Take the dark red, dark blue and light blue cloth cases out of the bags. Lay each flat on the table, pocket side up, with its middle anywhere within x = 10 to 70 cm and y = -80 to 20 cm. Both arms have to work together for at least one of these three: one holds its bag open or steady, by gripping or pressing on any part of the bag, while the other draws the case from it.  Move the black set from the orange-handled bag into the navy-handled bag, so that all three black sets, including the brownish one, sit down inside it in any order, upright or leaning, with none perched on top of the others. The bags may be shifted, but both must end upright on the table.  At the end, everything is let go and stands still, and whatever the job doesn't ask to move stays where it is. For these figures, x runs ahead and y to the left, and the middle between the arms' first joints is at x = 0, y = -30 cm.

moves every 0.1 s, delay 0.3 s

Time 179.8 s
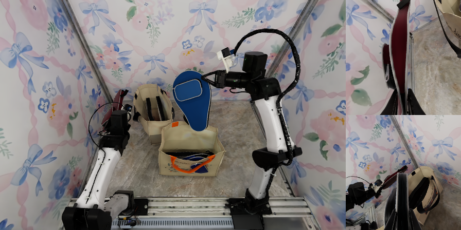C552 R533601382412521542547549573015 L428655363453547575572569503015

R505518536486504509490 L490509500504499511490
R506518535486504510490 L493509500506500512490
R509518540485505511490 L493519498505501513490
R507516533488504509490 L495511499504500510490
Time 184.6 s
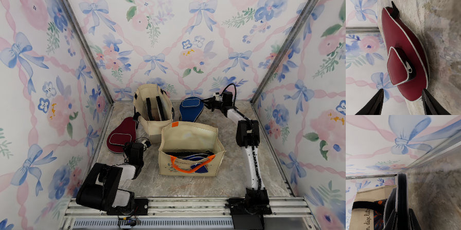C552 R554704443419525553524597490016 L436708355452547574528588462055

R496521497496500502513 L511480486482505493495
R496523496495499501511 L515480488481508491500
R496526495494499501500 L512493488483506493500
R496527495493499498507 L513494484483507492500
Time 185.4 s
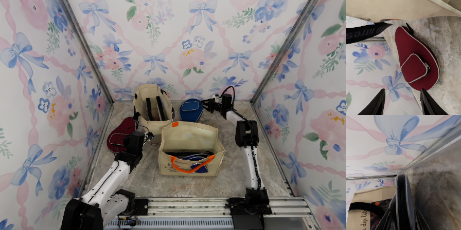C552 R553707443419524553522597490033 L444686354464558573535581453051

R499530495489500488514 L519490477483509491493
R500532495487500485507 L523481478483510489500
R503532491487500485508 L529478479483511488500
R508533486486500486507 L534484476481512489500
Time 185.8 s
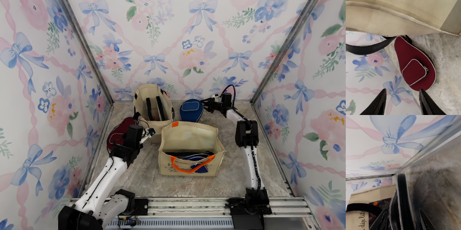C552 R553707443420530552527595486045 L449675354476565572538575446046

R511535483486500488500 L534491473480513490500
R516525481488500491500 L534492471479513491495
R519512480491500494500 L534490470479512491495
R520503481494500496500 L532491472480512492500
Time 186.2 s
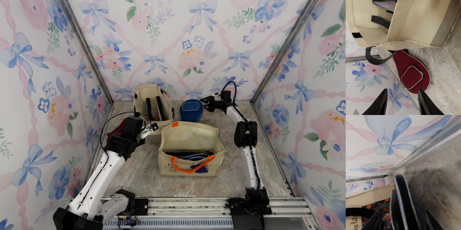C552 R554709443424541550537591481055 L457663353491571570538567437044

R520475484496500497500 L535489469478513491500
R517447489 L537488466476514490500
R509439491 L541488466475516490500
R503442492 L541493464474516490500
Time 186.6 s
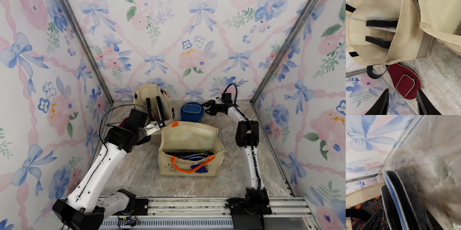C552 R559715438426550546541587472055 L468655350506578562534557425040

R500466490498498499500 L529502466476512494500
R500492488494498499500 L530509466475512495500
R500508486492498499500 L533512467474513495500
R500510488492499499500 L525511471478511496500
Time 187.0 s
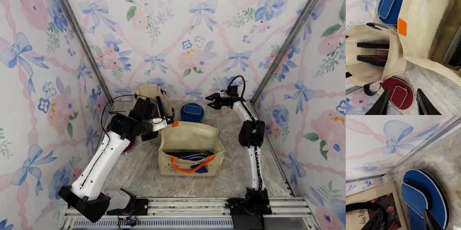C552 R562696439427547550542588478055 L482648347523584549526543414040

R500507491494499499500 L527515472477511497500
R500506492495499499500 L527518471476511497500
R500506492496499499500 L525515473478510497500
R500505494497499500500 L522517473478510498500
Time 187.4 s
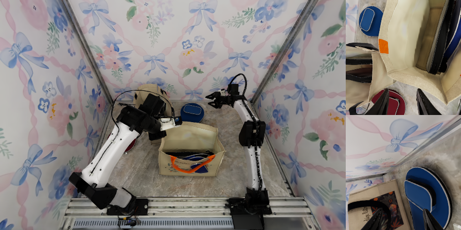C552 R562694438427548548542588477055 L491649344532588535518530406040

R500504495 L518515472480509499500
R500503496 L518513472481509499500
R500502497 L515512474482508499500
R500499498 L510509476484507499500
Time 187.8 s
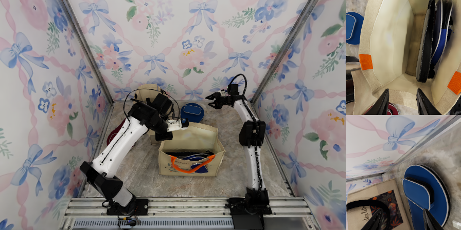C552 R562695436427550547543587475055 L500654342537591517509515402040

R500497500 L507507477486506500500
R500495501 L505506477487506500500
R500495501 L505506477487505500500
R500495502 L504506478487505501500
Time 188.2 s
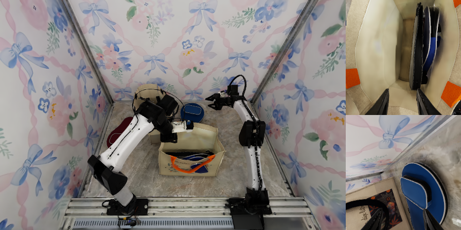C552 R562697435427551545543586473055 L506657340539592507504506400040

R501496502 L504507478486505501500
R501498502 L504507478486505501500
R501499502 L501505479488504501500
R501499502 L499503479489504501500
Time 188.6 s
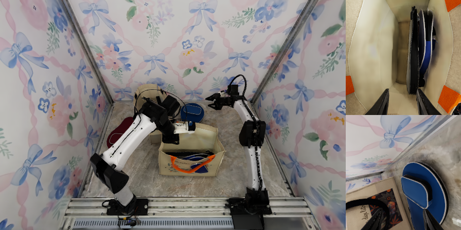C552 R562697435426551545543586473055 L508658338540592502500502400040

R500499502 L498501480490503501500
R500499502 L497501481490503502500
L497502481490502502500
L496502482490502502500
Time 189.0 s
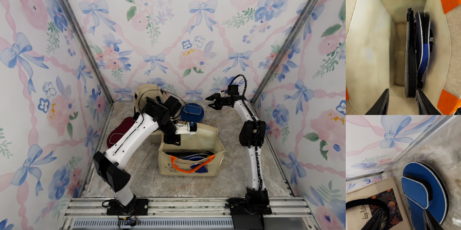C552 R562696435426551545543586473055 L510660337541591499498499400040

L496502484491502502500
R500503500 L496502487493501502500
R500503500 L496501491496501502500
R500503500 L497501494
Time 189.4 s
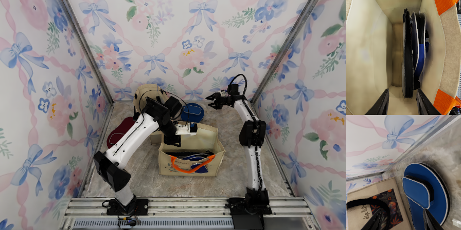C552 R562695436426550546543587474055 L510659335541591495497496400040

R500503500 L498501497
R500503500
R500503500
R500503500
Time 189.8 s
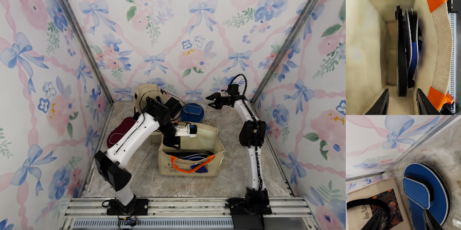C552 R562695436426550546543587474055 L509660333539591490496491400040

R500503500 L500510502
R500502499 L500520503500499500500
R500503500 L499534502
R500503499 L499537503503498498500
R500502500 L500526505505497496500
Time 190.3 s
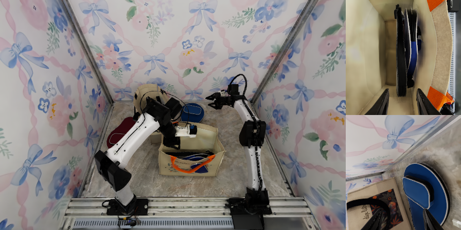C552 R562695436426550546543587474055 L509662332538592489496489401040

R500502500 L502522508507497495500
R500503499 L503523510507497495500
R500502499 L502526508505497496500
R500503499 L503525508505497497500
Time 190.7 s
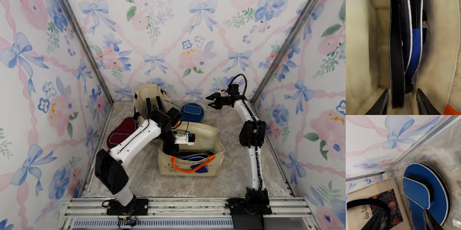C552 R562695436426550546543587474055 L508675330536592485496486401040

R500503499 L507516511505497496486
R500503499 L510509511504497496486
R500503499 L519502511504497490490
R500502499 L526502508503497484500
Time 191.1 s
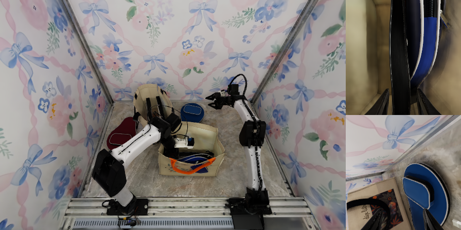C552 R562695436426550546543587474055 L508684331537592487496487401037

L535502505502497478500
L540497505503496473500
L538490505504496474500
L536486505503497476500
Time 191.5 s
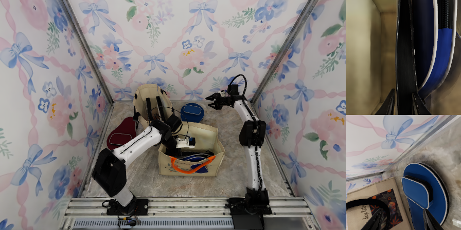C552 R562696435426550546543587474055 L512687332544589489497490401024

L528485505503498482500
L519485505503499487500
L511488505503499491476
L506491504502499494476
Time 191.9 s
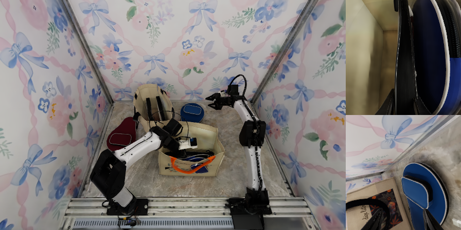C552 R562696435426550545543586473055 L520689332560580491498491400024

L505491504502499495481
L505491504502499495484
L505491504502499495485
L505492503502499495486
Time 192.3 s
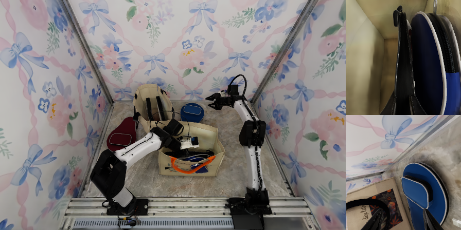C552 R562696435426550545543586473055 L522688333564577492497491400015

L504492503502500496486
L504492503502500496490
L504492502502501497490
L499488499500501500490
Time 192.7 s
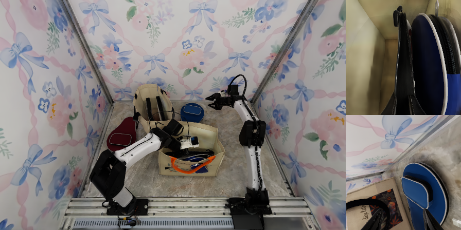C552 R562696435426550545543586473055 L523688333565576493499491400015

L493484496498502503490
L492471497499502503490
L494460499500503503490
L495454499503503502490
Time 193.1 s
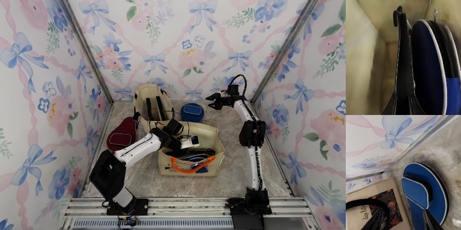C552 R562696435426550545543586473055 L523686333566575493498492400015

L494455496503503502490
L492459491503502503490
L491461487503502504490
L491460488504502504490
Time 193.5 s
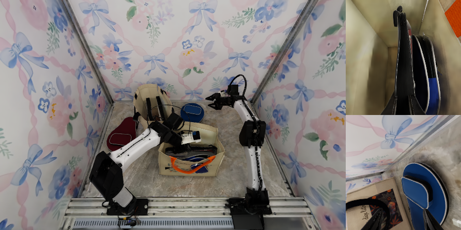C552 R562696435426550545543586473055 L524675334566574493497494400015

L493459488505502505490
L493460489505501505490
L492461490504501505490
L492464492502501505490
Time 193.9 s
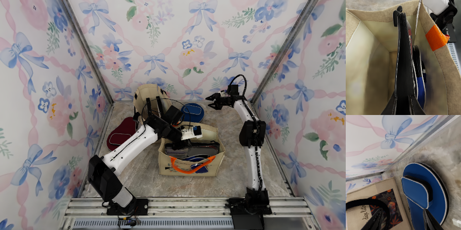C552 R562696435426550545543586473055 L524662333567574494495497400015

L492466494501501505490
L494470496499500505490
L495474497498501506490
L496473497498500504490
